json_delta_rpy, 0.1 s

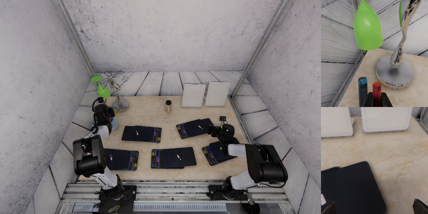R 386 -325 81, 88 -8 -46, -9 -100 0, 91. L 476 438 187, 90 29 -33, 31 -95 0, 7. Camera -125 54 891, 65 1 -76, 0 -100 -1

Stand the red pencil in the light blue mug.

{"left": {"position": {"x": -0.4, "y": 0.4, "z": -5.9}, "grip": 0.00}}
